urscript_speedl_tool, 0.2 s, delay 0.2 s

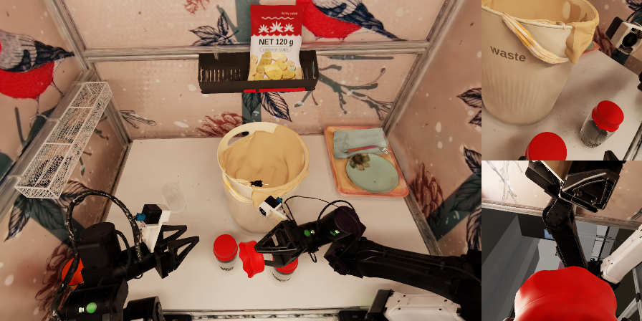R 23 560 216, -92 -17 -35, -19 98 3, 64. L -136 583 267, 76 29 59, 65 -25 -72, 42. Camera 876, -2 77 64, 100 2 0

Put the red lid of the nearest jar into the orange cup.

speedl(in_tool([0.000, 0.000, 0.000, 0.00, 0.00, 0.00]), a=5) # right
rq_move(111) # right
speedl(in_tool([0.009, 0.032, 0.000, -0.12, 0.04, -0.03]), a=5) # left
rq_move(173) # left
